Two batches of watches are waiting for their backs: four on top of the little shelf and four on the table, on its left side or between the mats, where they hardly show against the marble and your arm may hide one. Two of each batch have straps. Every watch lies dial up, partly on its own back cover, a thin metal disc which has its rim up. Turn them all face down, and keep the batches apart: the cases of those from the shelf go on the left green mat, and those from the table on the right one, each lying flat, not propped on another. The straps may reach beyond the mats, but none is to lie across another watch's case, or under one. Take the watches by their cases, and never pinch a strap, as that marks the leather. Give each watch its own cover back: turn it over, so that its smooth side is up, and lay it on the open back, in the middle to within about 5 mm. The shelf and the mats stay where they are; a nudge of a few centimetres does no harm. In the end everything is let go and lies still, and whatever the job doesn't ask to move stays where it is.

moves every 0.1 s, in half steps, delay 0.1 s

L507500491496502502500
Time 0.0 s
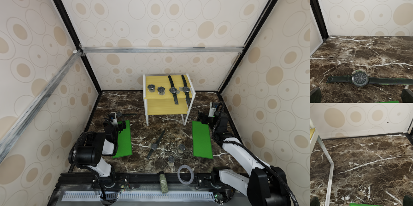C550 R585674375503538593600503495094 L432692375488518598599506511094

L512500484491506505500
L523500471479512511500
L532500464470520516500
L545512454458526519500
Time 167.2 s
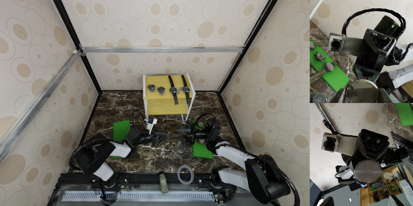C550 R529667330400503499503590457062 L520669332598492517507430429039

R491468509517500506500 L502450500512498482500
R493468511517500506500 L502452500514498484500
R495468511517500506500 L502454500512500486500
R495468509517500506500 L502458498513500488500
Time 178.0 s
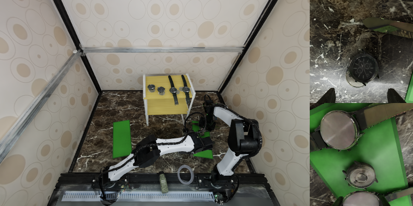C550 R587709359500600498588499453039 L548710327494594533600505503061

R499498504
R499498504
R499498504
R499498504
R499498504
R500498504
R500498504
R500498504
R499498504
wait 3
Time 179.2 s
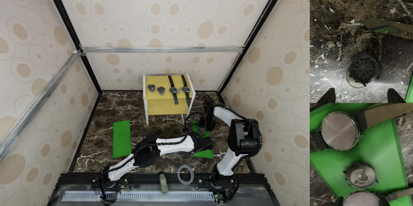C550 R587708359500600499588499453039 L548710327495594533600505503061

hold
R500506500 L502504502
R500514502 L503508506500498500500
R500524500 L501514510500496500500
R500534498 L502522514500494502500
R499540494 L502528516500494502500
R501542490 L504528516500494500500
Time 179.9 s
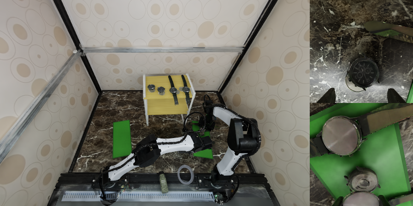C550 R587711360500600499588500453039 L547712328492594533600506505061

R501536492 L508522515
R499530494 L510516513
R499522494 L507516509
R499518492 L503522506
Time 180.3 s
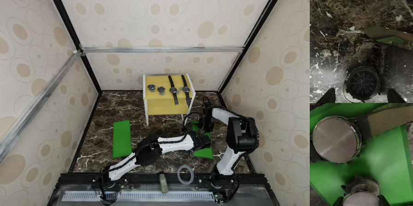C550 R587715360500600499588500453039 L548714331494594533600504507061

R501514488 L501526506
R501512488 L500524504
R500512486 L500524504
R500512486 L499522504
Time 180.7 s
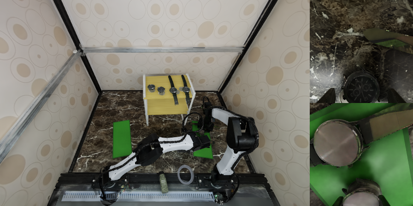C550 R587715360500600500588500453039 L548717331494594533600504508061

R501510488 L498518502500500502495
R499506492 L500512502500500502495
L502510502500500502495
L500508500
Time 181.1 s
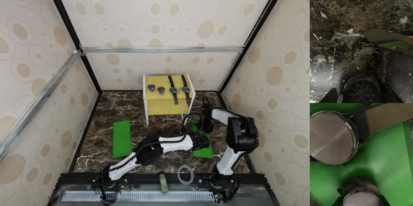C550 R587717359500600498588499453039 L548718332493594533600504508056

L502506500
hold
hold
hold
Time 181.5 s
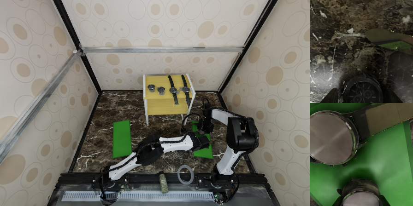C550 R587717359500600498588499453039 L547719332492594533600505508055

L504496501
L504494501
L502496502
hold
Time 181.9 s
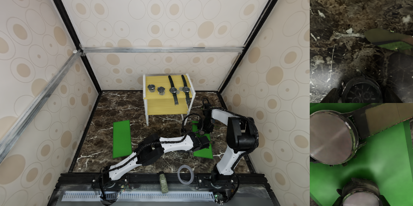C550 R587717359500600498588499453039 L548719332493594533600505508055

hold
hold
R500498500500500500514 L500498500500500500495
R500498500500500500511 L500498500500500500495
R500498500500500500506 L500498500500500500490
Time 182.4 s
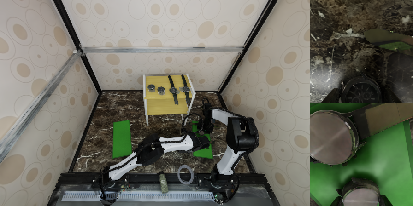C550 R587717359500600498588499453050 L548719332493594533600505508051

L500498500500500500490
L500498500500500500490
L500498500500500500490
L500498500500500500495
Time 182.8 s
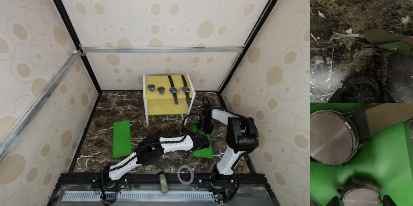C550 R587717359500600498588499453050 L548719332492594533600505508043

L500498500500500500495
L500500500500500500495
L500500500500500500505
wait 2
R500484502 L502490500500500498500
R500470502 L502478502501500496500
R500444502 L506458501503500492500
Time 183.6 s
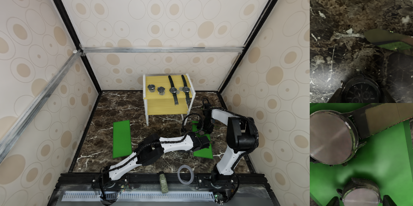C550 R587717358500600498588499453050 L548719332492594533600505508043

R501420506504500501500 L508440503504500487500
R484412498511496507500 L509416505506500481500
R466416484515490510500 L509394507507498477500
R445432466522484517500 L491390505498494470500
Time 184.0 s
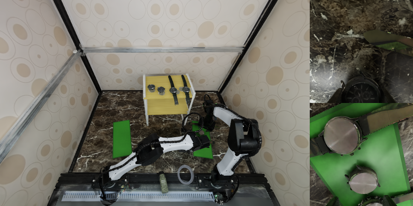C550 R587706360499600503589502454050 L549714332496594534600501508043

R429448460527476523500 L468404502490492469500
R422464457530472529500 L450426500482490466500
R422466471536472532500 L453440498475488463500
R421466482540470533500 L465446492473488457500
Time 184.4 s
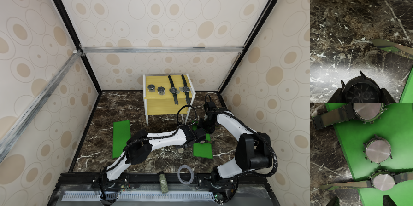C550 R577699351488598515592517465050 L539702334504595530598491515043

R420464486542470533500 L474448487472488453500
R418460490544468533504 L476448485470490451500
R418460490547468535500 L476446485470490449500
R418456490547468535506 L478444487472490449500
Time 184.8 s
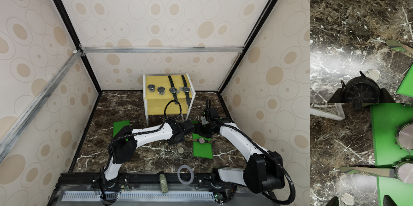C550 R567695346471591529592535482053 L531696334518597518594478526043

R418454490549468534500 L478444485472490449500
R416448492549468534505 L480444482472492449500
R416446492549468536500 L480444482472492449500
R416442492549470536505 L480444482472492449500
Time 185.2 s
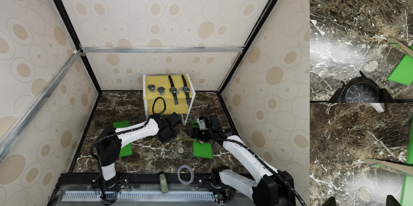C550 R556692341454579540587549503059 L523690334533594509586466539043

R416440490549470538500 L480442482472492449500
R416434490549472538505 L482440482474494449500
R418430490549472540500 L480438482473494447500
R418424490549472540505 L479438480473496447500
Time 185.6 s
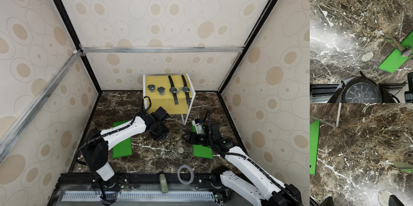C550 R546688336437564545577558525064 L515684335549587501574457552043

R420418488551472540500 L479438480473496447500
R420412486551472540500 L485438480473496447500
R419408484554472542500 L487438477473496447500
R421402484554472544500 L491440477473496447500
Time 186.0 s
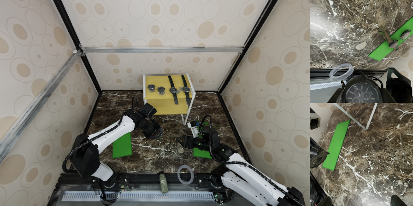C550 R535682331423546545564562547067 L508679335564577496561453564043

R423400483554474544500 L493440477475496445500
R428394485554474546500 L497442478475498445500
R432392486556474547500 L499442478475498445500
R438402491550478544500 L502442480477498444500
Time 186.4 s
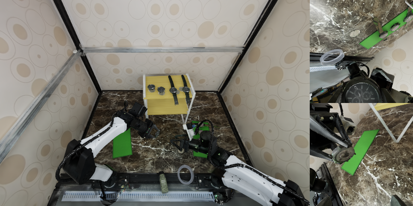C550 R525675328412525540546559566067 L504674335577564493546453575043

R444408491545480539500 L503444479479498444500
R461410493540484533500 L508448481486500453500
R468420498534490528500 L510448483491504459500
R470428502529494525500 L510450483494506465500
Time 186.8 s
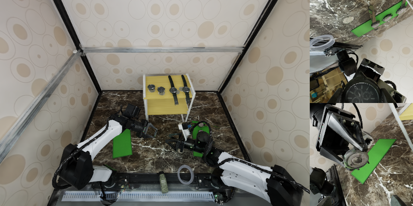C550 R518671328407513535536556574067 L502671334586551493533455583043

R468442502523494519500 L506456483496506466500
R473444507520498518500 L506460481496506470500
R477436511522500517500 L507462479499508474500
R475432511523500519500 L512464480501508478500
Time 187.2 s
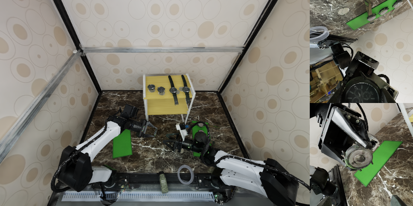C550 R514672327406513532534556576067 L502669334589545493529456585043

R475432513520500518500 L512466480502508480500
R475436513520500518500 L511468478503510479500
R481438510518500518500 L511472478504510481500
R487440508518500518500 L509474479504510481500
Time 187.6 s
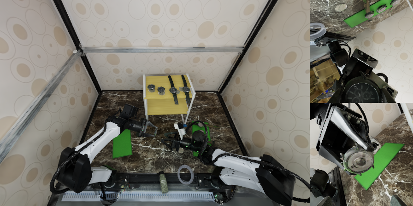C550 R512671328406511532533555577067 L502668334590544494527456586043

R491440505518500516500 L509474479504510481500
R491440505518500516500 L509474479504512481500
R491442505518500516500 L509474479504512483500
R493442505518500516500 L508476481504512485500
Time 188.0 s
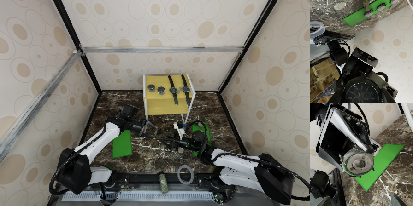C550 R511670328406510532532555577067 L503667334591541494526455585043

R493448505516500514500 L506482485502508488500
R496464502511502511500 L505490489501506492500
R498478502507502507500 L503496494
R500492500
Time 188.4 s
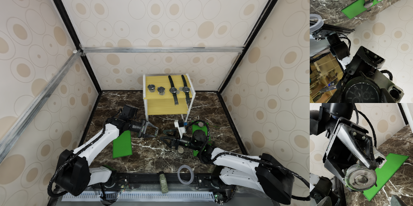C550 R510664329406502533529551581067 L503665332593536491527452584043

hold
hold
R500506500
R500508500
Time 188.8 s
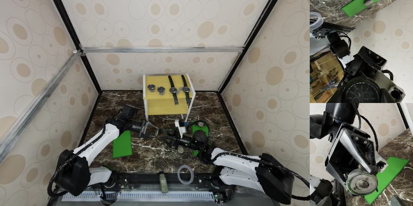C550 R510663329406501533529551581067 L504664331593536491527452584043

R500506500
R500506498
R500506498
R500506498
R502506500
R502506500
R502506500
R502506500
R502506500
R502506500
R502506500
R494506503
R488506503
R477506509496498499500
R471498510
R473484509
R475470511505500509500
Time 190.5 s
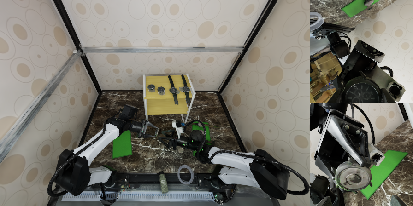C550 R507669330406508532531553579067 L503665331593536491527453584043

R477464511505502511500
R475464511505502511500
R479464509505502509500
R481464510505502509500
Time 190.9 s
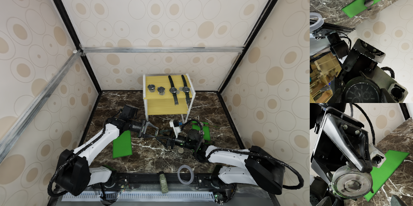C550 R505669331406507532531553579067 L503665332593536491527453584043

R479466511505502509500
R481470508505500509500
R487472506505500507495
R491470505505500509495
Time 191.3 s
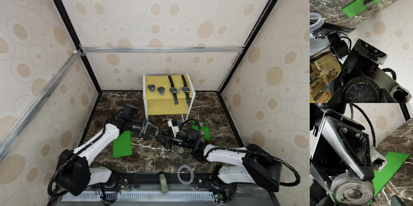C550 R503669331406507533531553579066 L503665332593536491527453584043

R493466505505500509500
R493468505505500509500
R493468505505500509500
R494472503505500507500
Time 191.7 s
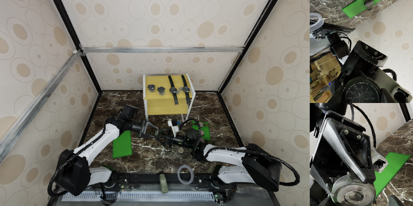C550 R503667332406505533530552580063 L503665332593536491527453584043

R496484502502500504495
R498494500500500502495
R498500500500500500490
R500502498500500500490
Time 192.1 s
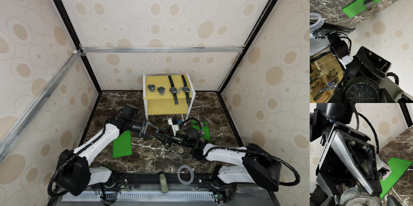C550 R502664332405502533529552580056 L503665332593536491527453584043

R500502500500500500490
R500502500500500500490
R500504500500500498490
R500504500500500498490
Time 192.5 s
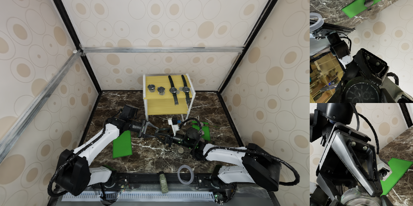C550 R502664332406502533529552580044 L503665332593537491527453584043

R500504498500500498495
R500502500498500498495
R500502500498500498495
R500504500498500498505
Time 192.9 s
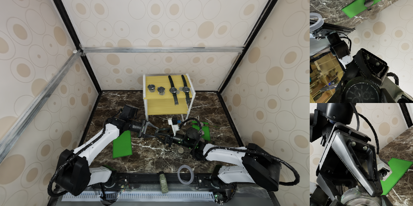C550 R502664332406502533529552580043 L503665332593537491527453584043

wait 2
L500498500502500500514
L500498500500500500511
L500498500502500500507
R500496500
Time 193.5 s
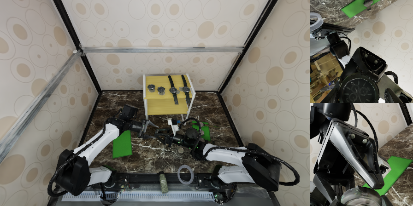C550 R502665332406503533530553580043 L504664332593536491527453584054

R500494498
R500494498
R513494494 L498502500
R527494491 L496502500
R551500490500500496500 L492500501
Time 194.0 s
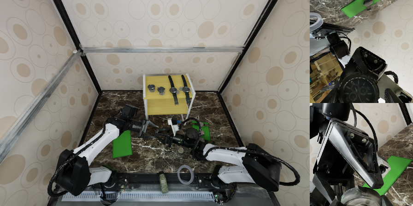C550 R503664332406503533530553580043 L504664332593536491527453584054

R569516489497500490500 L490500501
R584542496491498473500 L488500501
R586562495487496459500 L486496502
R566568492485494460500 L486496502
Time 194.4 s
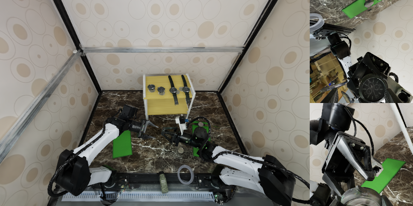C550 R515661333407506537535551579044 L503665332592537491527453584054

R561576488480490456500 L486496500
R563574490480488454500 L486496500
R566562492483490458500 L488494499
R571558485485488460500 L488494499
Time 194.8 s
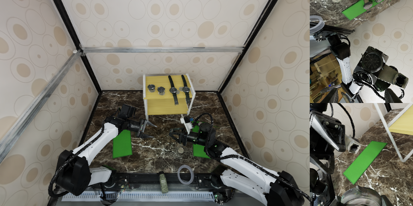C550 R526669336411527537546549574044 L501664333592538492527452584054

R572562477483486458500 L486496498
R566560476483486462500 L486498498
R569562473481486460500 L484498498496504497500
R571564469481486460500 L484498498496504497500
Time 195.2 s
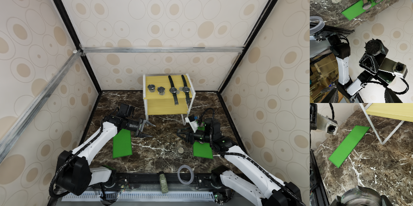C550 R537674336418545535555544571044 L499664333592538492527451583054

R565562470479486464500 L486498498496504497500
R567564468479486464500 L487498496
R568566465477486463500 L487496496
R564558466480486466500 L488496498
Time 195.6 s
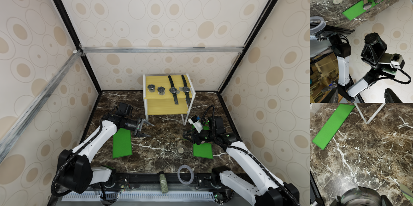C550 R549681336428563531562537569044 L497663333592538492527452583054

R566560466479488464500 L488496498
R572562463479488462500 L487498496
R566560466479490464500 L487498496
R570562463479492464500 L488498498
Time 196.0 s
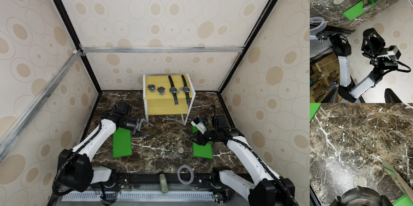C550 R559688335440576525567530568044 L495663334592538492527451583054

R570566461479492462500 L488496498
R566562462477494464500 L490496497
R566568460475494461500 L489496495496502497500
R565570456475494461500 L489498495496502497500
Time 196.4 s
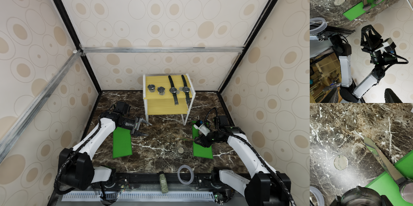C550 R569695333455587521571521567044 L494663334592538492527451583054

R555562457476496467500 L491498495494502497500
R549564454474496465500 L492498497494502497500
R542566450471498463500 L492496497494502497500
R538564449470498465500 L492496497496502497500
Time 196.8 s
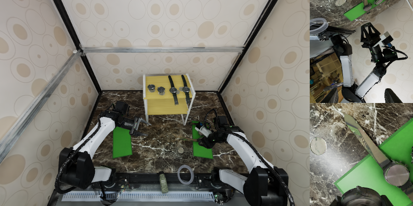C550 R577701332472594517573510567044 L493663335592538492528451583054

R530558452472500465500 L491496495495502495500
R527552458474502467500 L493498495493502495500
R523548461476502471500 L493498495493500495500
R523544461476504473500 L494498497494500497500
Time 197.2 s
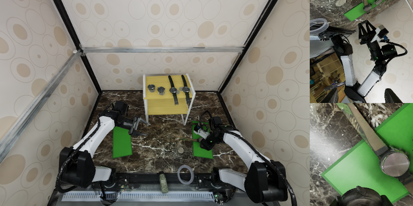C550 R580706331487599511573502569044 L492663335592538491528451583054

R519542461477506477500 L494496497496500497500
R517542460477506481500 L493496495496502497500
R515542460478506483500 L494496497495502495500
R515538460480504486500 L494496497493502495500
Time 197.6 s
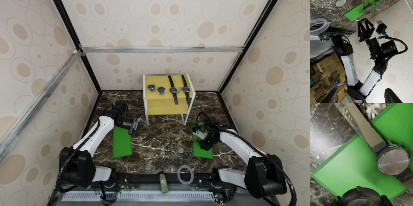C550 R581709331497600508574497568044 L491662335592538492528451582054

R513532460481504490500 L496498497493500495500
R511526460483504492500 L497498494493500495500
R509524459481502494500 L499496494493500495500
R507524459481502496500 L499498494493500495500
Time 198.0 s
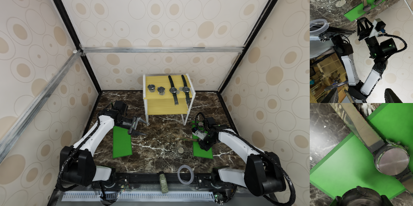C550 R581710331500600508574495567044 L491662335592538492528450582054

R509524457481502496500 L499498494494500497500
R507520461484502498500 L498500496
R505510473488500498500 L498502496
R502504484492500499500
